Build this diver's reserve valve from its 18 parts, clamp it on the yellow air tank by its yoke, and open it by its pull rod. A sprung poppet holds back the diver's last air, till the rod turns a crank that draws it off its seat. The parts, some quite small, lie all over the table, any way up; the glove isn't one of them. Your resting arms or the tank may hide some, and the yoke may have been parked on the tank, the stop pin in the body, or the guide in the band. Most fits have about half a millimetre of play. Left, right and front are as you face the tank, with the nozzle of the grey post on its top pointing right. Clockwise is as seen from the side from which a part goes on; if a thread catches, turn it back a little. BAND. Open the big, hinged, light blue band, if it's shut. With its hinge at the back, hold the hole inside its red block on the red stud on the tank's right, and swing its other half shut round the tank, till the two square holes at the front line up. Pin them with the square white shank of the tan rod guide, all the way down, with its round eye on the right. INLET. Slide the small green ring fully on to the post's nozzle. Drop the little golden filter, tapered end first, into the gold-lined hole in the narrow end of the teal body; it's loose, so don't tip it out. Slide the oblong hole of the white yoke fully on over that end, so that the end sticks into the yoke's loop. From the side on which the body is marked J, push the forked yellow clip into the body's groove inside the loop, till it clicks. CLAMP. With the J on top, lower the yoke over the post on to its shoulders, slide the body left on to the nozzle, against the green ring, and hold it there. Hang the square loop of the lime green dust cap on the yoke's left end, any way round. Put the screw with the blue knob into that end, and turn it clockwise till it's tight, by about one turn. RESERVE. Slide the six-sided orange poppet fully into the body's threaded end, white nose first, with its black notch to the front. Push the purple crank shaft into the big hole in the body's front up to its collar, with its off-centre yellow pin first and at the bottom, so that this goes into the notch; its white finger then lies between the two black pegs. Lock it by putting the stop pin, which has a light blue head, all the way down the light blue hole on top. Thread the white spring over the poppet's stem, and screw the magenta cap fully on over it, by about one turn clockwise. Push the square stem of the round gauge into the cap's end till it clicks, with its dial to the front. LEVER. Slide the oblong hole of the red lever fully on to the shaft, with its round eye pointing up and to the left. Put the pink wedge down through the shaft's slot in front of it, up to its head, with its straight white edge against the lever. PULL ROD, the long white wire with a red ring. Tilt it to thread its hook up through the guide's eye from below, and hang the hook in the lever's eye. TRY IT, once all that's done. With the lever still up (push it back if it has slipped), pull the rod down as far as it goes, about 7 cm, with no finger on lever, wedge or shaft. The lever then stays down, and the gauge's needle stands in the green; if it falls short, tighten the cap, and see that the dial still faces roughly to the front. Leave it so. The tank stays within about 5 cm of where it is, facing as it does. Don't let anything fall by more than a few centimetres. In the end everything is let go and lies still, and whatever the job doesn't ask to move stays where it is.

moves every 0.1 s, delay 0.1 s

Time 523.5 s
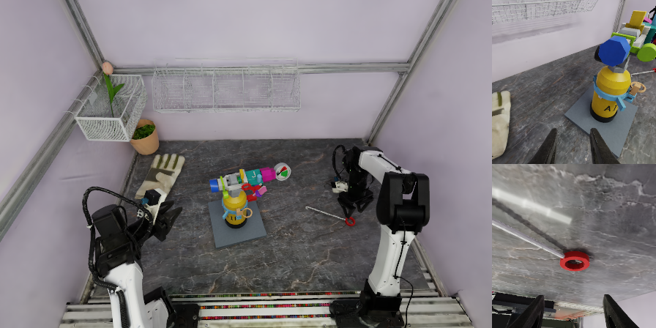C550 R602707358511592462591506541059 L448664344557529577580501440030

R499507502
R497514503501499500500
R497514503
R498516503
R498516504503499500500
R498513504503499500500
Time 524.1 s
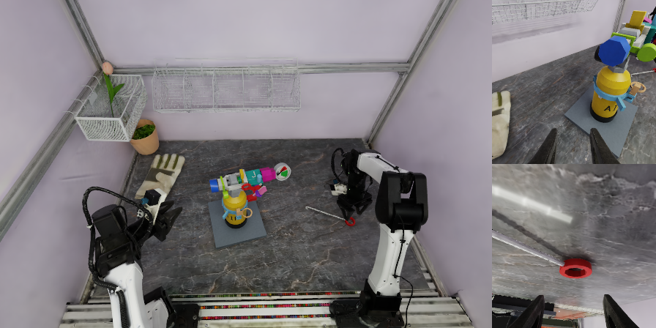C550 R602711357511591461591507541059 L448664344557529577580501440030

R499513504
R500512504503499500500
R500512503
R501512503
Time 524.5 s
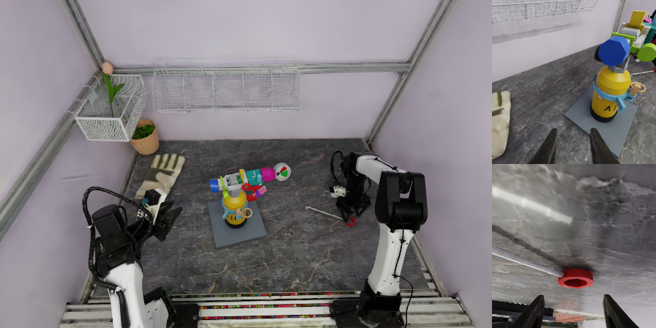C550 R602714356511592461591507541059 L448664344557529577580501440030

R501512503
R501512503
R500509503
R500506504
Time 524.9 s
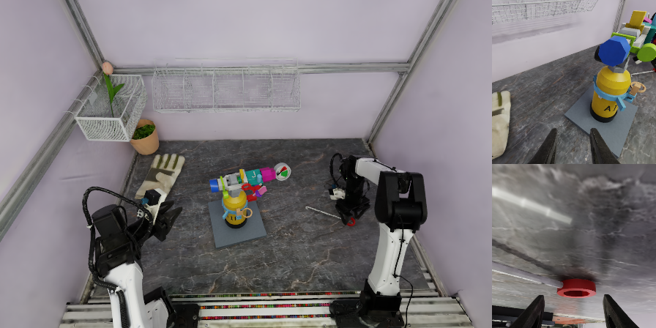C550 R602717355511591461591507541059 L448664344557529577580501440030

R500504505
R501503504
R501503504
R500503503
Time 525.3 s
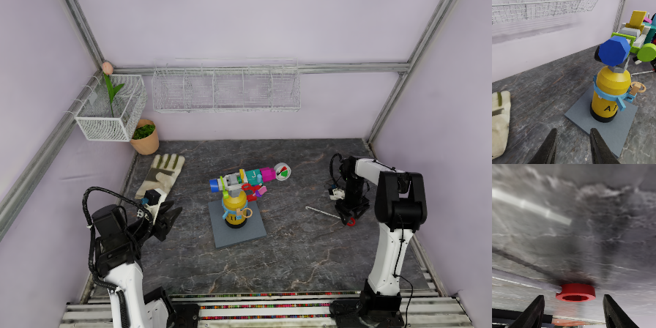C550 R602718356511592462591506541059 L448664344557529577580501440030

R500502502
hold
hold
hold
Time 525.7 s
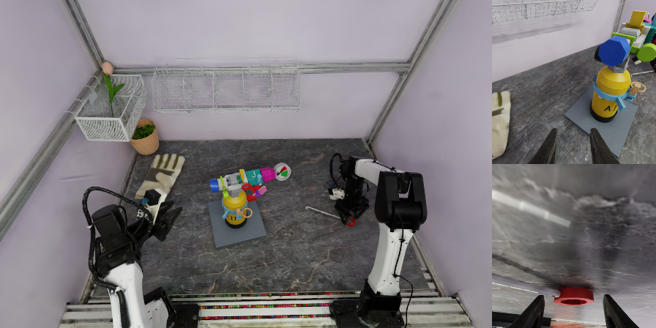C550 R602718357511592463591506542059 L448664344557529577580501440030

hold
hold
hold
R500501500
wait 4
R500500500500501500460
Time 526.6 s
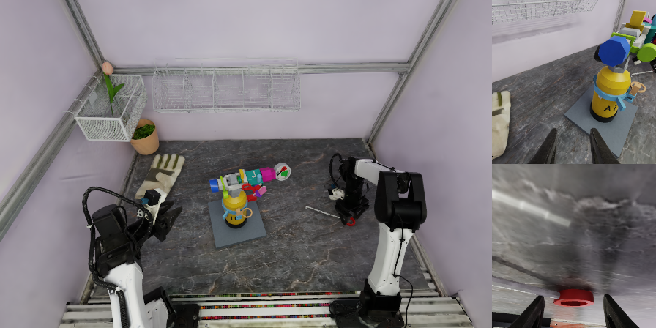C550 R602719357511592463591506542059 L448664344557529577580501440030

R500500500500501500460
R500500500500501500460
R500500500500500500464
R500500500500500500464
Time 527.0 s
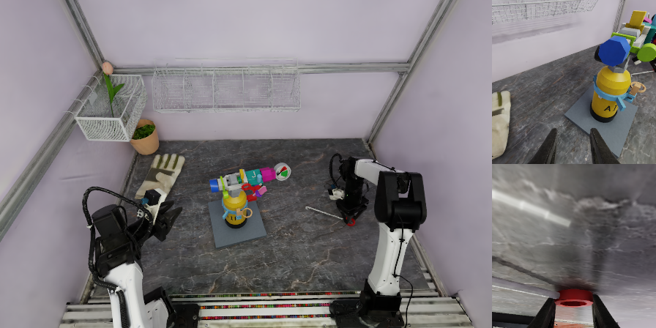C550 R602719357511592463591506542037 L448664344557529577580501440030

R500500500500500500464
R500491500
R500482500
R500474500
R500466501
R500470501
